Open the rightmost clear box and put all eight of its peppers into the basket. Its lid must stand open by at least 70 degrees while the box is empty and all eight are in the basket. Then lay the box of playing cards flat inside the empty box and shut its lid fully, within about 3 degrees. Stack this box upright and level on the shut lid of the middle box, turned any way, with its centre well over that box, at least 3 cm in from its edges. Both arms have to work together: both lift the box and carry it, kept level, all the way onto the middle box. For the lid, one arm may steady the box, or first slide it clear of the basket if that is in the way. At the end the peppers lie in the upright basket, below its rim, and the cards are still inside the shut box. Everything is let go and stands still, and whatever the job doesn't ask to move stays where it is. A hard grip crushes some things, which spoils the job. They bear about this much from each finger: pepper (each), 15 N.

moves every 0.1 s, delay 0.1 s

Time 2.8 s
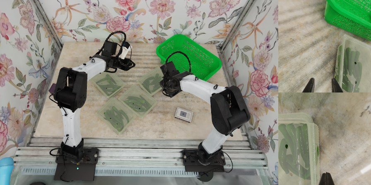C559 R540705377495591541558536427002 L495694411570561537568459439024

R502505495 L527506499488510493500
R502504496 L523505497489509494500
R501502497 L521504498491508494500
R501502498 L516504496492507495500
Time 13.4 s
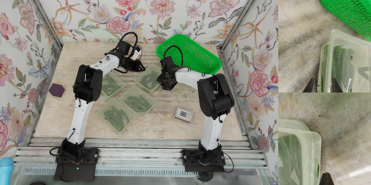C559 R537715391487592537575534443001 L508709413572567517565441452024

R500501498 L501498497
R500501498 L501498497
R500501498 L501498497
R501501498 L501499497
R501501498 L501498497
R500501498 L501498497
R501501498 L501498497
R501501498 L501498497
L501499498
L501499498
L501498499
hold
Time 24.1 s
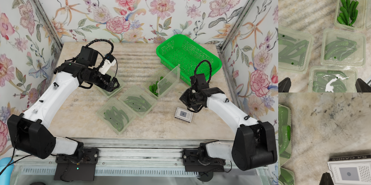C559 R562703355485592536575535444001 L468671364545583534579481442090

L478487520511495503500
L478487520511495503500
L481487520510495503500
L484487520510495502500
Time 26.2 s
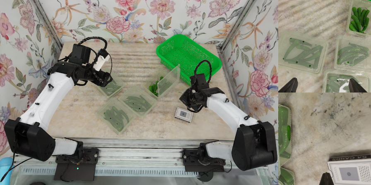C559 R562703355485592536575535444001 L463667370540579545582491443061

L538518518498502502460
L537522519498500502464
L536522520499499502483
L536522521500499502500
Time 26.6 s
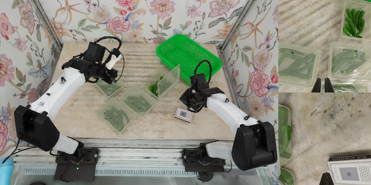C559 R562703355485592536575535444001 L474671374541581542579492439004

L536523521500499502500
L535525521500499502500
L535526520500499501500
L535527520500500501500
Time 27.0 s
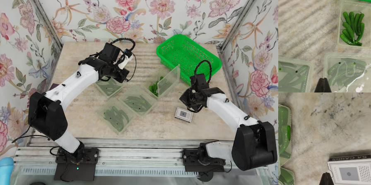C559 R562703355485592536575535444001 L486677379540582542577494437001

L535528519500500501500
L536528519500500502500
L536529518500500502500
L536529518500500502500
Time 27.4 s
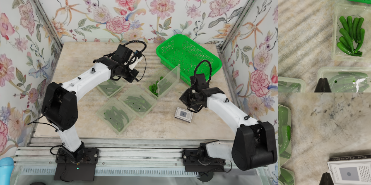C559 R562703355485592536575535444001 L497684385540582541575496434001

L535531517500500502500
L535531516499500502500
L535532516499501503500
L535531516499501503500
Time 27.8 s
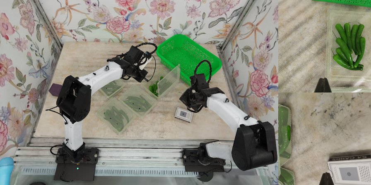C559 R562703355485592536575535444001 L508691390540582540573498432001

L535531515499501503500
L530530511498500503500
L526528508498500503500
L521529506497500503500
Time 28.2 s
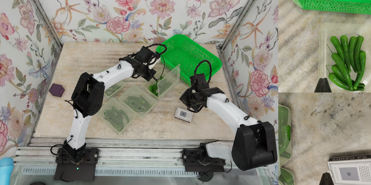C559 R562703355485592536575535444001 L519697396541582541571499429001

L519530505497500504500
L513534501496499504500
L507536497495499504500
L502537494495498504500
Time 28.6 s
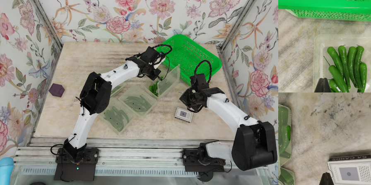C559 R562703355485592536575535444001 L526701399541582540570500428001

L501536495496498503500
L501537495497498503500
L500540494496498503500
L499538493496498503500
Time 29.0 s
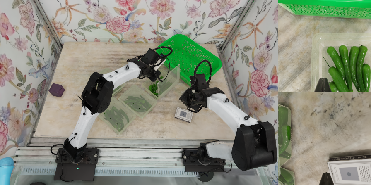C559 R562703355485592536575535444001 L526704400541581541570501428001

L499533493496498503500
L495528496496498503500
L492525500496498503500
L488526503496498503500
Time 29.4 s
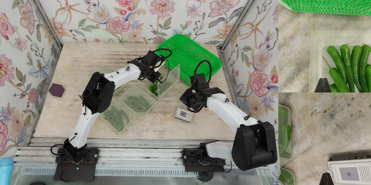C559 R562703355485592536575535444001 L526706400541581541570501428001

L487526504495499503500
L484526507496499503500
L484525508496499503500
L486523507496500503500
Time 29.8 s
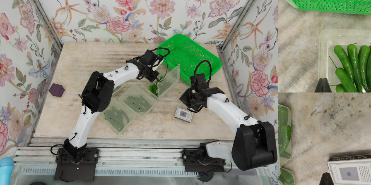C559 R562703355485592536575535444001 L522708403540582542571501430001

L488521506496501503500
L489519506496501502500
L488518505496501502500
L491511499495501503500
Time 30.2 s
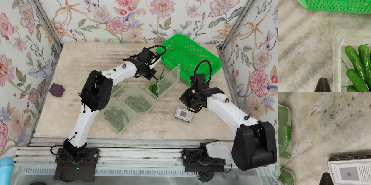C559 R562703355485592536575535444001 L520708406540581542572501430001

L495505493495501503500
L499498488495501503500
L499495484495501502500
L498488480499501499500
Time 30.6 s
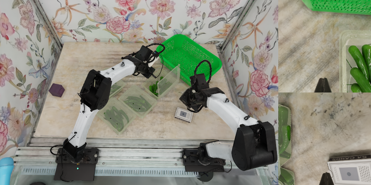C559 R562703355485592536575535444001 L518706407539582541572501430001

L497478477503500495500
L497470473508500491500
L501464474512499487500
L503464476514499485500
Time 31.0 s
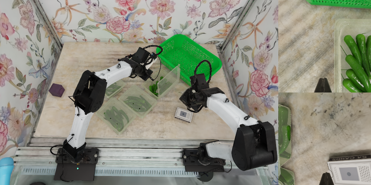C559 R562703355485592536575535444001 L514702400540581543571502430001

L503465478514498484500
L503467480514498485500
L503467481514498485500
L504476488510498488500
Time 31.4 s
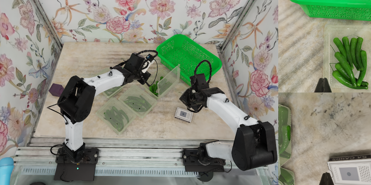C559 R562703355485592536575535444001 L513692392551567553571501430001

L504484495506498492500
L504493500503498495500
L502500498501498498500
L501503497
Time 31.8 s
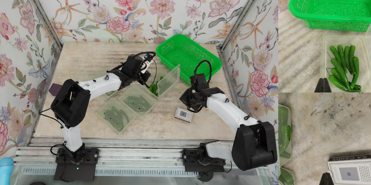C559 R562703355485592536575535444001 L514687391555561557572501430001

L500504496
L500504496
L500502497
hold
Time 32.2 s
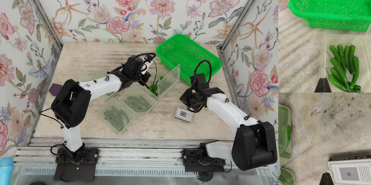C559 R562703355485592536575535444001 L514688390554561558573501431001

L500497500
L500498500
hold
hold
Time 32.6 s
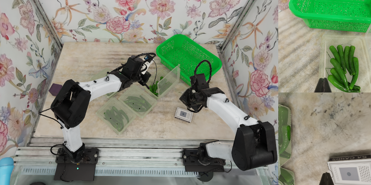C559 R562703355485592536575535444001 L514688391554560558573501432001

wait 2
R508496496 L507499492
R515491491 L514498486
R522486486 L520497480
R524484481 L521497478
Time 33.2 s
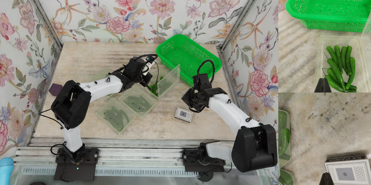C559 R567700354487591538574535442001 L519687387555560558572501430001

R524485478498497500500 L519497479
R524486476497496500500 L517498481
R521486478497495500500 L515498483498497501500
R518484480498494500500 L513497486498497501500
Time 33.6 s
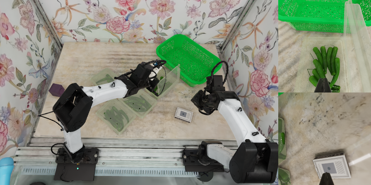C559 R576696349488592538572534440001 L525686380556560557571501430001

R509487488499494501500 L511493489499497500500
R501490493500494501500 L512489491
R495494497500495501500 L513488491
R495494500501496501500 L513487490
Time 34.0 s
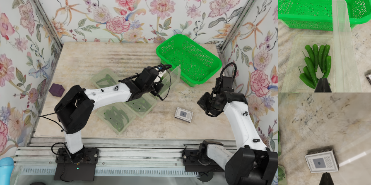C559 R580694344488593536574533441001 L530686374556560557572500430001

R496493501501497501500 L513489490
R496493502502497501500 L513492490
R497494502 L514493490
R498496502 L514496490
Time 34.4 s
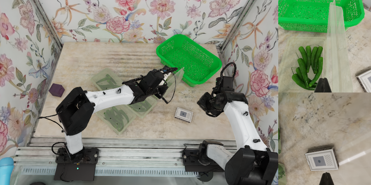C559 R580693344487592536575533442001 L534683370556560557571500430001

R499498501 L517501487
L519506485499498502500
L520512484499498503500
L521519485498498503500
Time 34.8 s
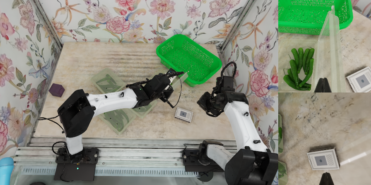C559 R579693345486592537575534443001 L540681363558558558571500430001

L519528487498497504500
L519531487498497504500
L519531489499497503500
L519528490500497502500
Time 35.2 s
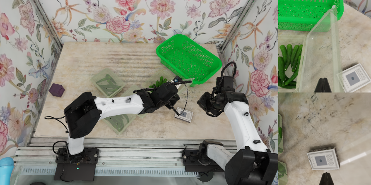C559 R579693345486592537575534443001 L546686356556560557571500429001

L511509494500497501500
L502490495500497500500
L495475497501497500500
L491466495
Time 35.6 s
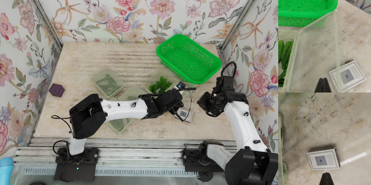C559 R579693345486592537575534443001 L549689352556561557571501430001

L480469498500497501540
L470478503499497501540
L459492508497496504540
L452505510495496506540
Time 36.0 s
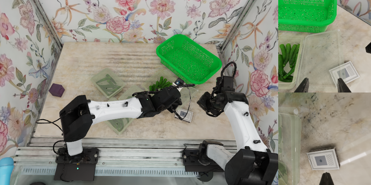C559 R579693345486592537575534443001 L544678350557558558572499431045

L450509512494497507540
L451507510494498507521
L453503507495499507506
L454502506495500507500
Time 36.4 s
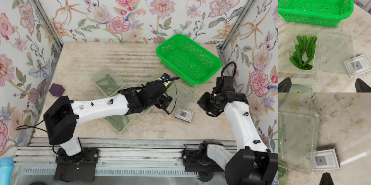C559 R579693345486592537575534443001 L529677355552562559576498435089

L453503506495500507500
L453504506495500507500
L453504505494501508500
L454504504494501508500
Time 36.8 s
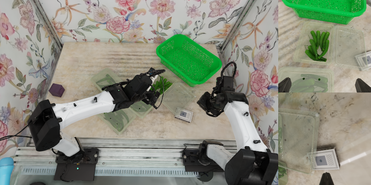C559 R579693345486592537575534443001 L513673358548564559578498438089

L454504504494501508500
L453506503493501508500
L453506502493502508500
L454505502493502508500
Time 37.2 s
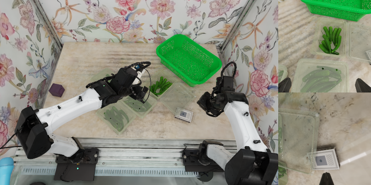C559 R579693345486592537575534443001 L500670361545567559580498441089

L455505501493502507500
L455506500492502507500
L455506500492503507500
L456506500492503507500
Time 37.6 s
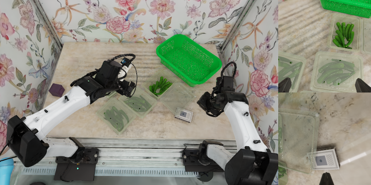C559 R579693345486592537575534443001 L485668364541570559583499444089

L457504500492503506500
L459502500493503505500
L461498500494504504500
L466496500495504504500
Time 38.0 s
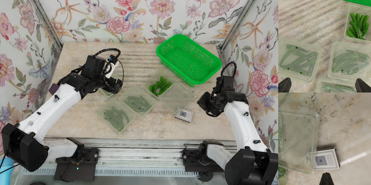C559 R579693345486592537575534443001 L470669367535575556585500447089

L475495499495505503500
L480497498495505502500
L483498498496505502500
L485500499496504501500
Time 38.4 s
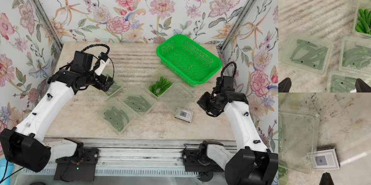C559 R579693345486592537575534443001 L460667368533577555585501447089

L491501499496504501500
L493500499496504501500
L494500500497504500500
L492501501496503500500
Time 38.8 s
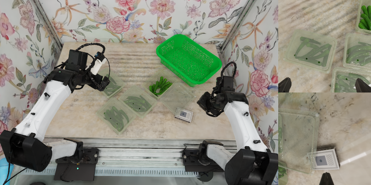C559 R579693345486592537575534443001 L456667368533578554584501446089

L492502501496502500500
L492501501496502501500
L493502501496503501500
L495503501496503500500
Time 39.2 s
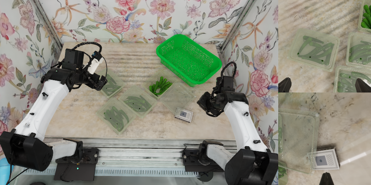C559 R579693345486592537575534443001 L453666368532578554585502447089

L498504501496503500500
L501504500496503500500
L501504500496502500500
L501504500496502499500
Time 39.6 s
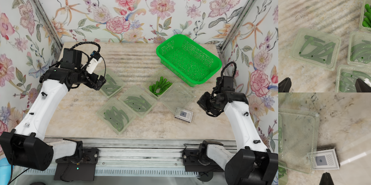C559 R579693345486592537575534443001 L452666368532578554584502446089

L501504501496502499500
L501503500497502500500
hold
hold
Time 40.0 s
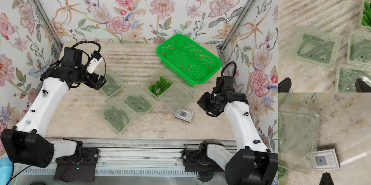C559 R579693345486592537575534443001 L452667369533580551584500445089

hold
hold
hold
hold
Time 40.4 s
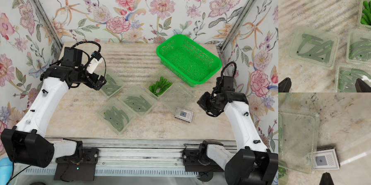C559 R579693345486592537575534443001 L453667368533580550583500444089

R492500510500500498540
R485500519500500495540
R478501529501500493540
R478501534502502492524
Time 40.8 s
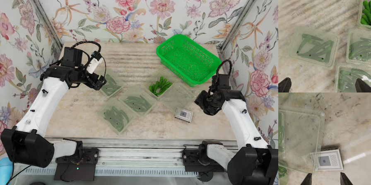C559 R574693349487593536578532447049 L453667368533580550583500444089

R480501536502503491514
R481501538503504491500
R481501538503504491500
R481502537503504490500
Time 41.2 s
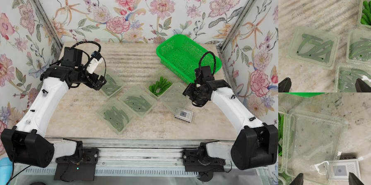C559 R567693358493593536581526448063 L453667368533580550583500444089

R480503536503503490500
R480504535503503490500
R481505534503503490500
R481505534503503490500
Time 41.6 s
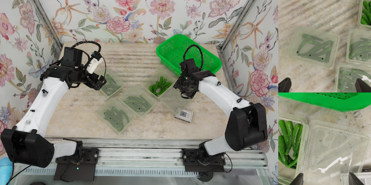C559 R558694370501592538584521449063 L453667368533580550583500444089

R480507534502502489500
R480508534502502489500
R481509532501502489500
R482510530501502488500
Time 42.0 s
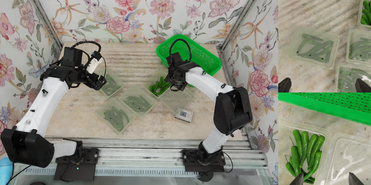C559 R549695382508591541585515450063 L453667368533580550583500444089

R484511527500502488500
R486513522499502488500
R492513515498502490500
R496512510498502490500
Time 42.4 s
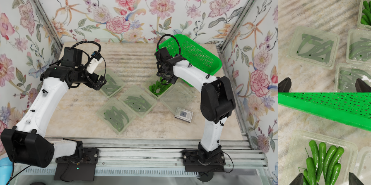C559 R541697393514589544586511451063 L453667368533580550583500444089

R498511507498501491500
R498511507498501492500
R500511503497501493500
R501511501497501493500
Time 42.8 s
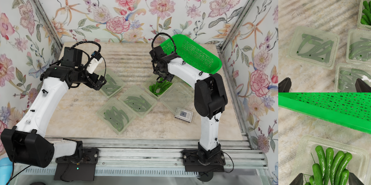C559 R539698397518588545587508451063 L453667368533580550583500444089

R501511500497501493500
R500511501497501493500
R500512501497501494500
R500512501497501494500
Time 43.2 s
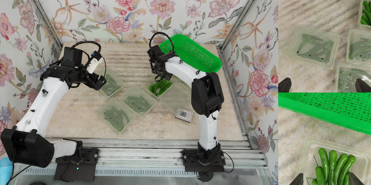C559 R537698399520587545587506451063 L453667368533580550583500444089

R501512500497501494500
R502511499497501494500
R503510496497501495500
R505510495497501495500
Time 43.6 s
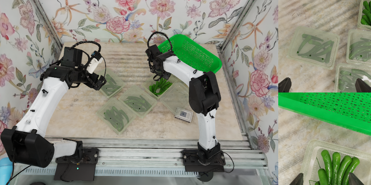C559 R536699401521587545587505451063 L453667368533580550583500444089

R505509495497501495500
R504510495497501495500
R504510495497501495500
R503509496497501496500
R503505497498500498500
